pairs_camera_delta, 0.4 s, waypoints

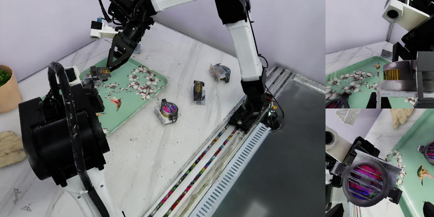R -158 -131 748, -51 84 -19, -29 4 96, 92. L -215 -70 722, 2 -73 68, 98 -11 -14, 2. Camera 648, 1 -66 -75

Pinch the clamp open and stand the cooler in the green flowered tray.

R: position x=-14 y=+4 z=-20 rotation rx=+1.0 ry=-2.6 rz=+3.4 grip=+1 | L: position x=+1 y=+0 z=+0 rotation rx=+0.2 ry=+0.4 rz=+0.8 grip=-2
